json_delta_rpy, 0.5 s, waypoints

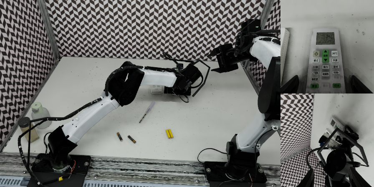R 360 -253 231, 58 46 -67, -60 -31 -74, 52. L 449 -136 16, 74 0 -67, -3 -100 -3, 81. Camera -393 4 707, 75 4 -66, 5 -100 0

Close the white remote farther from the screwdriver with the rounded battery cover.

{"right": {"position": {"x": -0.4, "y": -0.2, "z": 0.6}, "rotation": {"roll": 0.0, "pitch": -0.1, "yaw": -0.1}, "grip": 0.55}, "left": {"position": {"x": -12.1, "y": 1.4, "z": 46.0}, "rotation": {"roll": 0.5, "pitch": -0.1, "yaw": 0.3}, "grip": 0.89}}
